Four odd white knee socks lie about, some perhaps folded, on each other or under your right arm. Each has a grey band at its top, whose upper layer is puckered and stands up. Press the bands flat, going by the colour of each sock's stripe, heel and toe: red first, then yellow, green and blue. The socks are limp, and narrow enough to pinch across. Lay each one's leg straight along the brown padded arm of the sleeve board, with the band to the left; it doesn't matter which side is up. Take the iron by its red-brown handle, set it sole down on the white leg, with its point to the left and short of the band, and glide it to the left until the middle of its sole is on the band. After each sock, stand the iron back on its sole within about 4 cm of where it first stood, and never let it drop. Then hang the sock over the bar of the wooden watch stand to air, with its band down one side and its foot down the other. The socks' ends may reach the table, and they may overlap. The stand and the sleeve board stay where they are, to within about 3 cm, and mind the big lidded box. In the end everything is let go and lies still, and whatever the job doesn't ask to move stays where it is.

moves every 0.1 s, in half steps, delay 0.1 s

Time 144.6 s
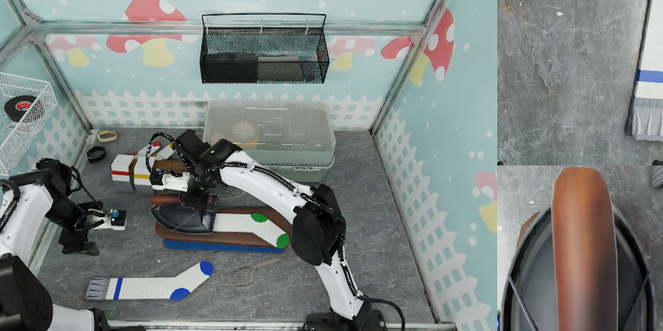C552 R461678355455589506505496600028 L407687332517599500509498400083

R528462459488496501490
R528464461488496501490
R524474466490498501490
R516492478490498499490
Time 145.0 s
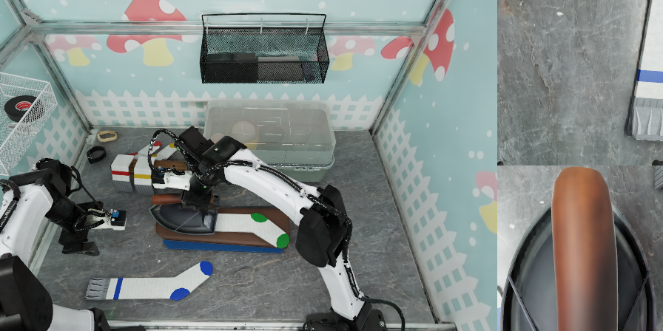C552 R463672352453588503504498600028 L407687332517599500509498400083

R507510489492500497490
R502526498495500493490
R500528504497502494490
R499526506499502494490
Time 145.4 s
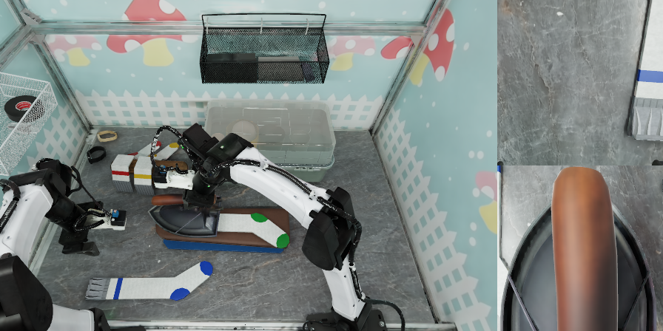C552 R464670349453588501503501600028 L407687332517599500509498400083

R497524508
R497522508
R497520508
R523520506
R550520505
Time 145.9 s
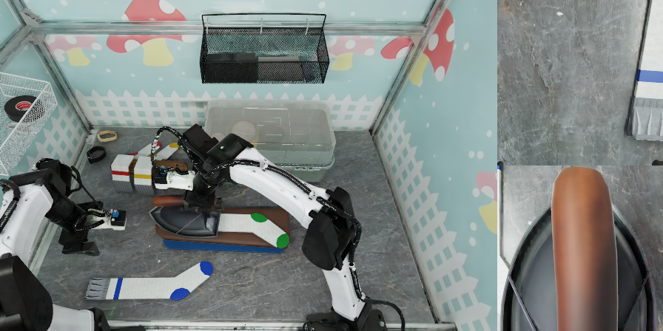C552 R465670349453588501503501600028 L407687332517599500509498400083

R578516502
R597488496502502500490
R600450490505500507490
R602450489506500505490
